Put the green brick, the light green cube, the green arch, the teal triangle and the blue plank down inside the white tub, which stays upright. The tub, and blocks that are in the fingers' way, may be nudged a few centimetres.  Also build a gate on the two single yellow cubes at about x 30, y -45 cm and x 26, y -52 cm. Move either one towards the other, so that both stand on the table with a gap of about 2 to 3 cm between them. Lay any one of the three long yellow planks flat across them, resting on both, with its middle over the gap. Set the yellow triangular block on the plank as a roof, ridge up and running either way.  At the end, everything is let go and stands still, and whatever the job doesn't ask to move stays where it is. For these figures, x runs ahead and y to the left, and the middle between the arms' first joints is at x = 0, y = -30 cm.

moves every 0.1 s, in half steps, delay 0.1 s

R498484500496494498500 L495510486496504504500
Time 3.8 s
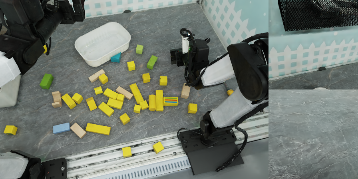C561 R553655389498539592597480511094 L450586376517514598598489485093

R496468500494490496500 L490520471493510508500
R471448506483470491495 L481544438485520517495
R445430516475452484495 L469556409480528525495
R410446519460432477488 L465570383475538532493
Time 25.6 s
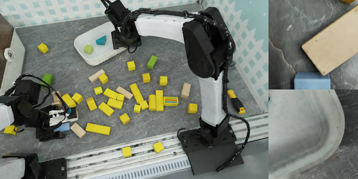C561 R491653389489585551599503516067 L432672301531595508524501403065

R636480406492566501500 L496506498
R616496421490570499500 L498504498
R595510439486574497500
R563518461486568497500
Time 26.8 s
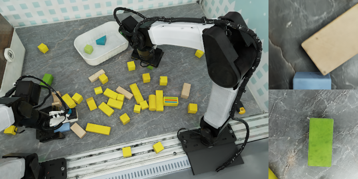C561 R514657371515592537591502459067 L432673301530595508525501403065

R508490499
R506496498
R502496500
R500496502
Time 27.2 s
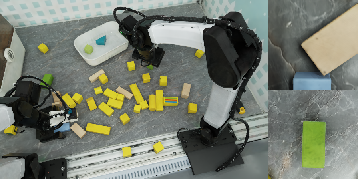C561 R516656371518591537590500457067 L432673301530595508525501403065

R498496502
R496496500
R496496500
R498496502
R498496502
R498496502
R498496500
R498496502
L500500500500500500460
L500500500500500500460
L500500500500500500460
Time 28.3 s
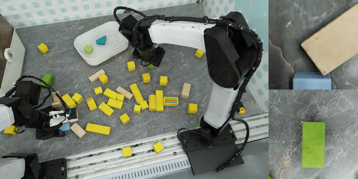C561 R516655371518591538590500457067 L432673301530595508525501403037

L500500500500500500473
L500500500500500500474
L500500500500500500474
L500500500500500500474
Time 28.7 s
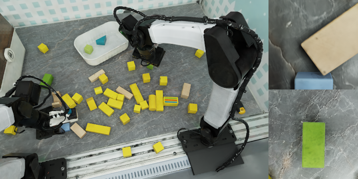C561 R516655371518591538590500457067 L432673301530595508525501403027

L500482500
L500464500
L502422504500500498490
L503382514504498496490
L517370545505498492490
L531380561501496488490
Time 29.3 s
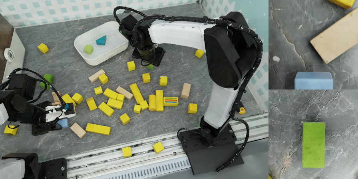C561 R516655371518591538590500457067 L432662304530595511525503403027

L551420590497496482490
L563450615498494478490
L570470636500492476490
L572466654510490475490
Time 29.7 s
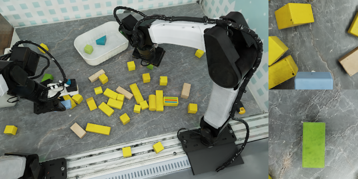C561 R516655371518591538590500457067 L438652317535593507526498403027

L575460668516490475490
L575460670518490473490
L577460670516492473490
L575462668516492473490
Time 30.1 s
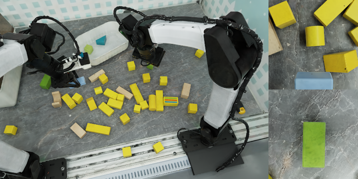C561 R516655371518591538590500457067 L448649341543590511530497404027

L577460666516492473490
L576460662514492473490
L576462660512494473490
L576466658512494473490
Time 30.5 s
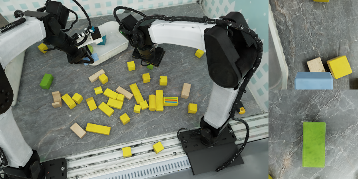C561 R516655371518591538590500457067 L458647367551584518533500406027

L571492642506494478490
L568516628501494484490
L555558594496496494490
L541590567494496500490
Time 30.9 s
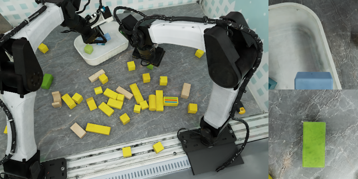C561 R516655371518591538590500457067 L469648392557579524536502407027

L522602532492498505490
L510594521495498510490
L503566518501498508490
L502542524508498505490
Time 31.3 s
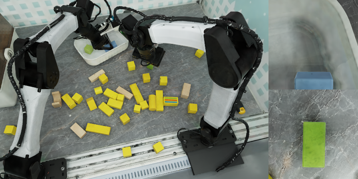C561 R516655371518591538590500457067 L472665396554582517537495407027

L504520524510498501490
L502516520508498501490
L503514516506498500490
L503510514
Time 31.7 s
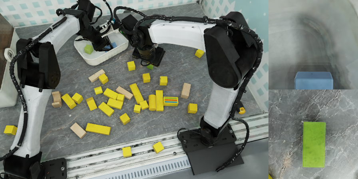C561 R516655371518591538590500457067 L472668397553583519537497407027

L503510512
L503510510
L503510508
L502508506
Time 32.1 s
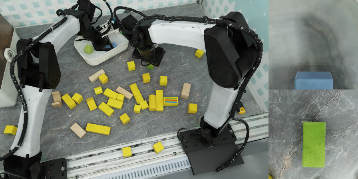C561 R516655371518591538590500457067 L472668398553583520538499407027

L502504504
hold
L500496502
L500496500
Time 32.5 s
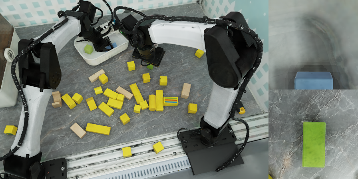C561 R516655371518591538590500457067 L472670399552583521538499407027

L500496500
L500496500
L500496500
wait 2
L500496500
R505516512 L500496500500500500514
R512532525500502500500 L500496500500500500513
R516552531 L500496500500500500511
R519572534498504498500
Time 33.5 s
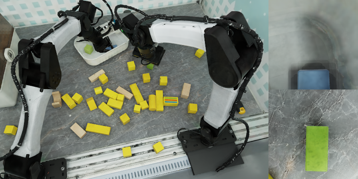C561 R516655374516590539590503457067 L472670399553583521538499407039

R518586523494502494500 L500478500
R517588515492500493500 L500460500
R515578513494498496500 L496418498498494500500
R515572511494498496500 L491388491496488502500
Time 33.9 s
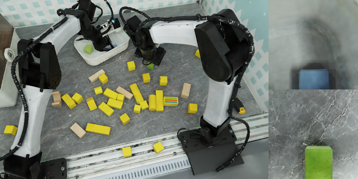C561 R518663379517590539589502455067 L472666399553582521538500408039

R512556505494498496500 L461390465492478505500
R508546499494500496500 L431404436485468509500
R509536491494500496500 L395440406481460511505
R511534489494500496500 L373450408489452511505
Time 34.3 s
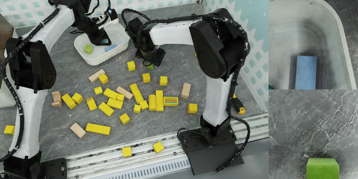C561 R518667381517590540590503456067 L469654392548585521546495411040

R513536487492500495500 L356466417495448512506
R513534485492500493500 L353478428501448512500
R511530487492500495500 L359484429501448512505
R507520492494500496500 L361488425501450512500
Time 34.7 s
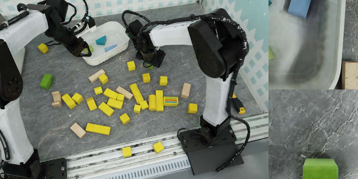C561 R519670380517590539590502456067 L447651374537590522567491426046

R504508496 L364486421499450512505
L362488419499450514500
L366490417497452514500
L370494416495454514500
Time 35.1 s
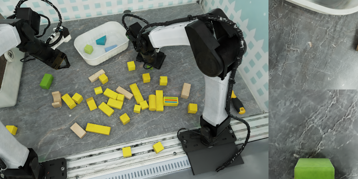C561 R520672380519591537590500456067 L426651360525593526584492446052

L395508432493450515500
L418520444489444515500
L451526464487450515500
L469524482491454513500
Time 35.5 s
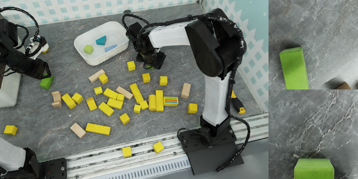C561 R520672380519591537590500456067 L410654349513596525595495470052

L480510494497468510500
L488506497499480508500
L490502497500488506500
L492500497500494504500
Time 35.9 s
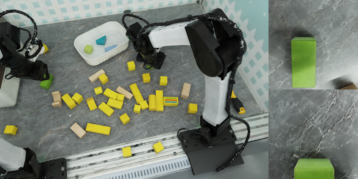C561 R520672380519591537590500456067 L407656348505597523599498485052

L494500498
L496500496
L496500498
hold
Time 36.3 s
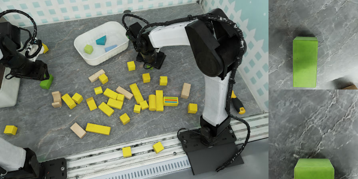C561 R520672380519591537590500456067 L407656348504597523599499486052

hold
hold
hold
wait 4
R498498502502500500460
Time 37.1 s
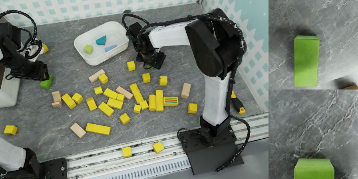C561 R520672380519591537590500456067 L407656347504597523599499487052

R498498502502500502460
R500498502500500500460
R500498500500500500472
R500498500500500500473
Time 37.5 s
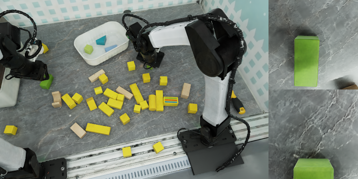C561 R520672380519591537590500456028 L407656347504597523599499487052

R500498502500500500473
R500480502
R500460502
R496416504502496500490
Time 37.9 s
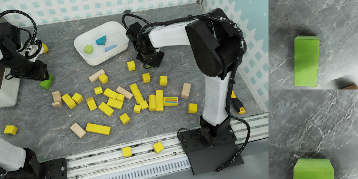C561 R520671380519591537590500456028 L407656347504597523599499487052

R494378504504492500490
R464364525508480501490
R436372543508472499490
R407418563509462493490
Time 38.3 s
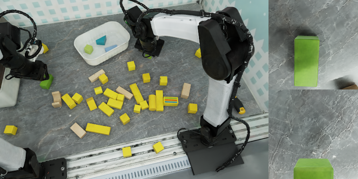C561 R516653385514589542591504460028 L407656347504597523599499487052

R388464572505456486490
R376502573503450482490
R374510577503450482490
R376516579507450485490
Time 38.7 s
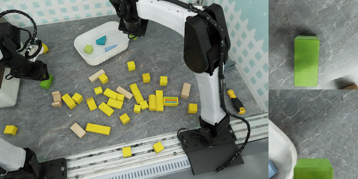C561 R497643400506586551598506479028 L407656347504597523599499487052

R375522581509450489490
R397570558507456490490
R417614540503462490490
R447634514499474492490
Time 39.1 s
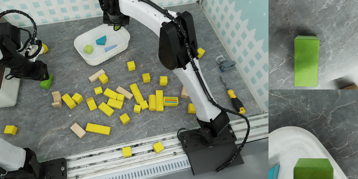C561 R480646414498582557600503500028 L407656347504597523599499487052

R457630509500480496490
R468604502500488500490
R470576504504490504490
R470546504504494506490
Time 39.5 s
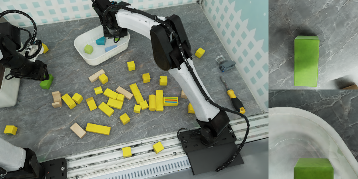C561 R478664415498583555600497508028 L407656347504597523599499487052

R474530500504494506490
R476522498502496506490
R478524494500496504490
R483524491
